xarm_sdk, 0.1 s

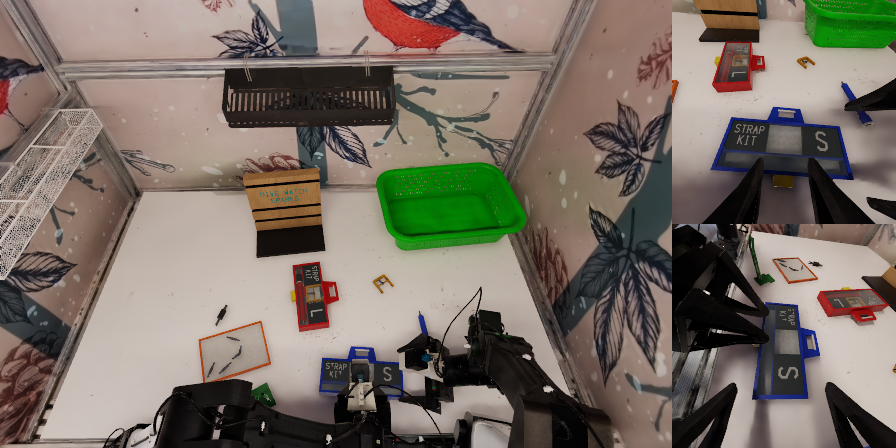R 145 -194 66, 13 81 -58, 99 -9 10, 88. L 122 -106 64, 83 -5 -55, -2 -100 7, 44. Camera -116 -58 876, 63 0 -77, -2 -100 -1
right.set_servo_cartesian([144.8, -194.1, 66.4, 169.7, -54.1, 93.4])
right.set_gripper_position(843)
left.set_servo_cartesian([122.0, -105.5, 64.5, 173.2, -56.4, 4.4])
left.set_gripper_position(419)

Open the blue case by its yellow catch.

right.set_servo_cartesian([145.1, -194.1, 66.4, 169.8, -54.1, 93.3])
right.set_gripper_position(846)
left.set_servo_cartesian([125.8, -94.5, 63.5, 179.8, -59.2, -1.1])
left.set_gripper_position(438)
